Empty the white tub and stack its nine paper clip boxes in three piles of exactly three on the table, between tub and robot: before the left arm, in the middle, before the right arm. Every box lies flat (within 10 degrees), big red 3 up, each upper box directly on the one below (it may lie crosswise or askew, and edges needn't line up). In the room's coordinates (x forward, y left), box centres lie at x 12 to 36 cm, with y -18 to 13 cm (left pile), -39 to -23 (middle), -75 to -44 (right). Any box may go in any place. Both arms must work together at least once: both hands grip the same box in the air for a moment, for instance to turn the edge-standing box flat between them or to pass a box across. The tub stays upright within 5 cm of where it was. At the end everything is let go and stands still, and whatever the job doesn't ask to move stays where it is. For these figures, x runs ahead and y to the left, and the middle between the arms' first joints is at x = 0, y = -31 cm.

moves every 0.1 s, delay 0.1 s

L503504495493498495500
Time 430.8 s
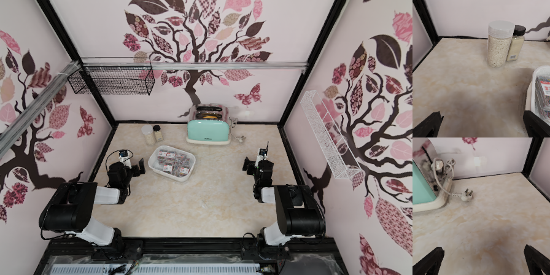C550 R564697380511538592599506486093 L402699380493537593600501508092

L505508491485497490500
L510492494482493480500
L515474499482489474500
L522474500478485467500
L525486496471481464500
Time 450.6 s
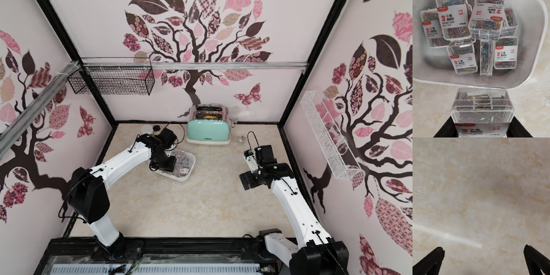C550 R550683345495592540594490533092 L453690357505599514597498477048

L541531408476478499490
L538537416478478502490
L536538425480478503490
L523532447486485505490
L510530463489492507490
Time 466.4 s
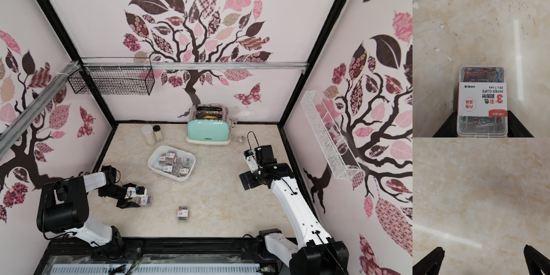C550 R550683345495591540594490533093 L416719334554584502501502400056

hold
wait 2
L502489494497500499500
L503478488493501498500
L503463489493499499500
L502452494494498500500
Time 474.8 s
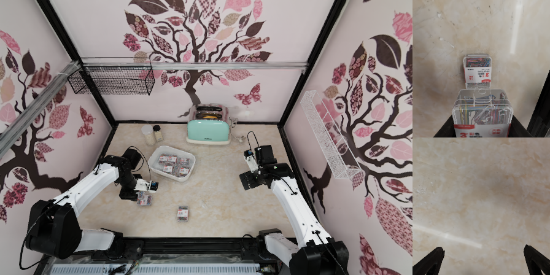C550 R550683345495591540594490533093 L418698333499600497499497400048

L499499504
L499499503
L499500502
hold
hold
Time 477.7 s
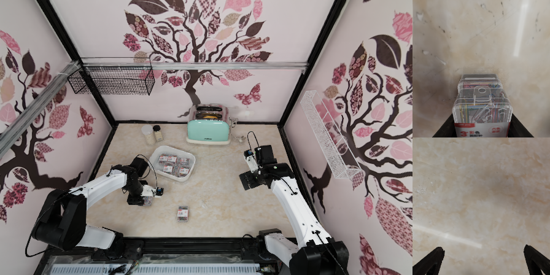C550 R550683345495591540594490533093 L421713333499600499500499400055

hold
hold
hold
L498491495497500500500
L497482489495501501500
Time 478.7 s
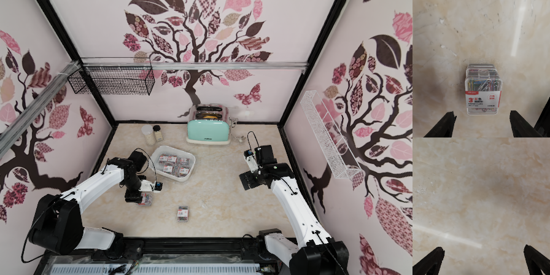C550 R550683345495591540594490533093 L422702335499600499506499400062

L531484534505456498500
L537487543505447497495
L540486547506441496495
L542483551507437494494
L541483552507436493500
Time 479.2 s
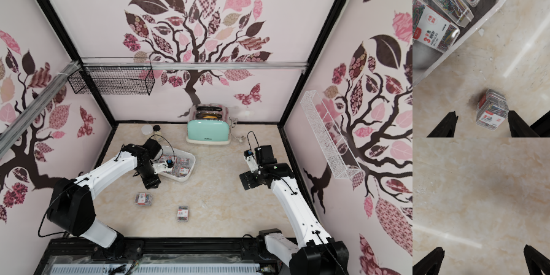C550 R550683345495591540594490533093 L438695349502600506555504417057

L536487548505440492500
L532491543504444492500
L522498532503460494500
L516502524503475496500
L505505513502488499500
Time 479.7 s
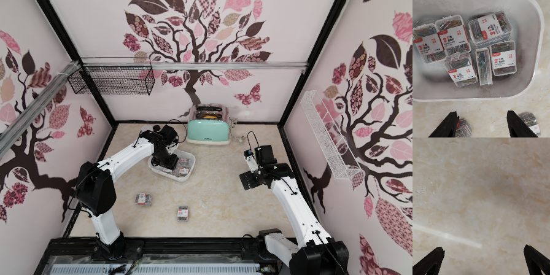C550 R550683345495591540594490533093 L453692366506599513594499465055

L500506508502496501500
L499503506
L499502506
L498502505
L498502504
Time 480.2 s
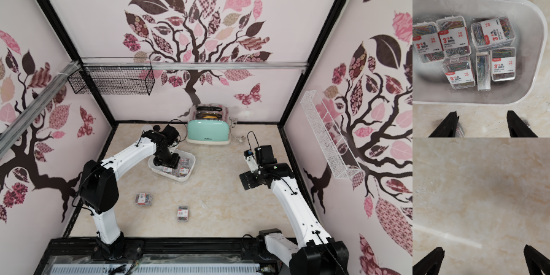C550 R550683345495591540594490533093 L454693367506599513596498470055

L498502504
L498502504
L498502504
L498502502
L498502501
L499503500
L499502500
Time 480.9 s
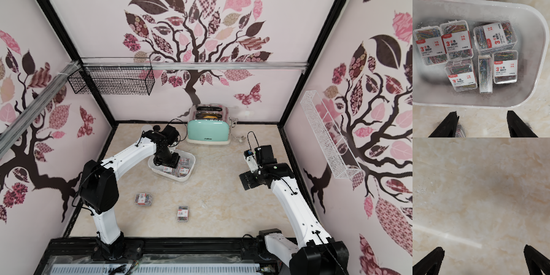C550 R550683345495591540594490533093 L454693368505599515596500471055

hold
hold
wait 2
R488499499498490504500 L502499502502500499500
R477499499496480509500 L503498505505499498500
R459495502495464518500 L506498506509499497500
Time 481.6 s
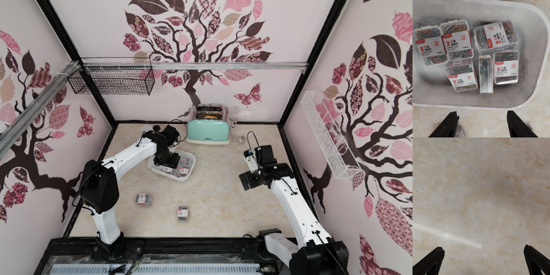C550 R549683345493592539593492536093 L454694368505599515596500471055

R445490506495453525500 L508495508513498496500
R434484511500446534500 L511495510517498494500
R426481512504443541500 L513493514521497492500
R425479512510445547500 L511502513518498492500
R424475513514448551500 L509511511515498493500
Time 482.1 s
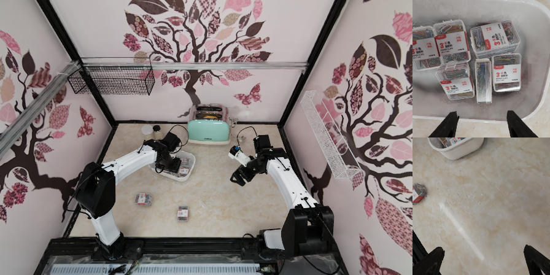C550 R531682351448584518559519578093 L455700367506597525596501471055

R429473513518457552500 L507516511511499494500
R435471516520466552500 L506518510509499495500
R452480509512478539500 L505512508506499496500
R468490505504488525500 L502512502502499499500
R483492501501494514500 L500508499
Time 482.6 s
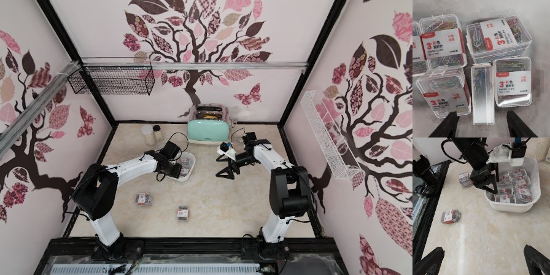C550 R510681357411546496508524597093 L456709368509594532596500472055

R490492500500497509500 L500507497
R494492499500498507500 L499505496
R495494499499498505500 L499505495
R495495498498499505500 L499505495
R495495498498499504500 L499505495
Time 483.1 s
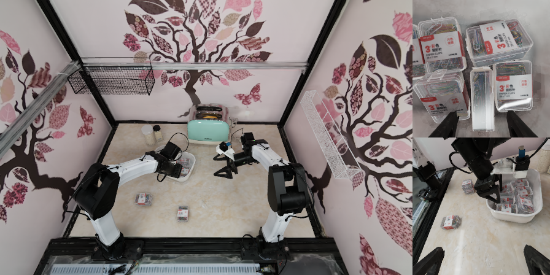C550 R507680358409540494503522597093 L456710369509594533596500472055

R496496498498499504500 L499504495
R497498498498499502500 L498504495
L498504495497500500460
L499504495498500500460
L500502497498500500472
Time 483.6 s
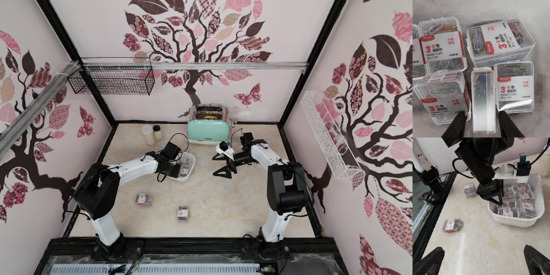C550 R506679358407537493502523597093 L456711369509594533596501473030

L500501497499501500486
L500501497499501500486
L500501497499501500486
L500501498
L500501498
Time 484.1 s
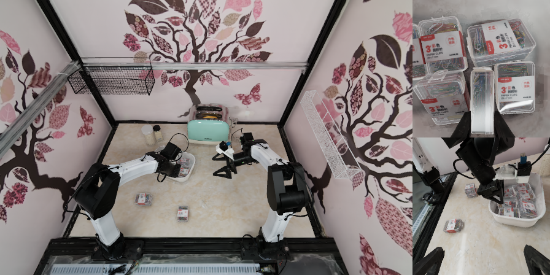C550 R506678358407537492502524597093 L456711369509594533596501473023

L496492492496501502490
L493483487494501503490
L493463485493500502490
L495444485493499501490
L521426492498490482490
L547415500504480463490
L570421496502475446490
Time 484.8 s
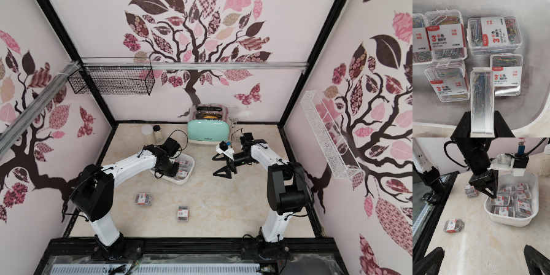C550 R506678358407537492502524597093 L456701362510597522597495477023

L585428494500475436490
L588439488491479434490
L586444483484483435490
L563456491489488452490
L541465498495491469490
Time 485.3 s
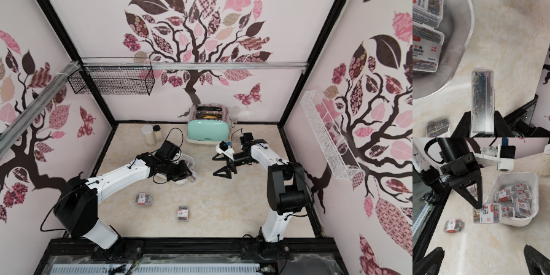C550 R506678358407537492502524597093 L480691351558580515579440513023

L524464508503494480490
L517462514508496485490
L514462516511498488490
L512462515512499489490
L511463515512499490490
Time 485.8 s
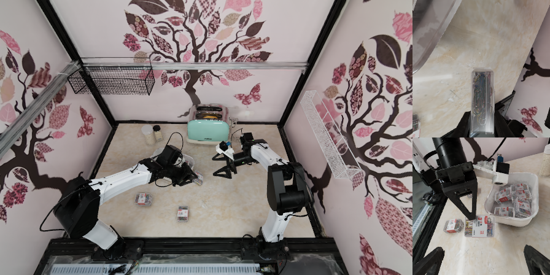C550 R506678358407537492502524597093 L485691348567573512569432525023

L511467514511500491490
L509475512509500493490
L507485509506500496490
L504491506503500498490
L502495503
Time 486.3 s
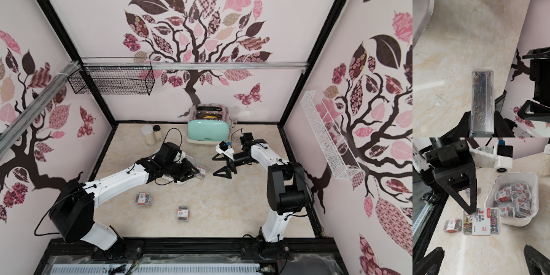C550 R506678358407537492502524597093 L488683351573566518563425519023

L501497502
hold
L499502500
L499502499
L499503499
L499503500
L499503499
L499503499
L499502499
L499502499
L499502500
L499502500
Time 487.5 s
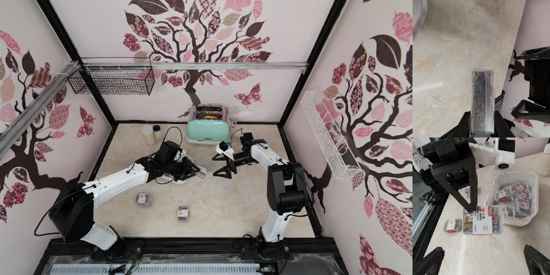C550 R506679358407537492502524597093 L488682351573565519563424518023

hold
hold
R494501504501501501500
R488503507501502501500
R478506506501503501500
R473510503500503501500
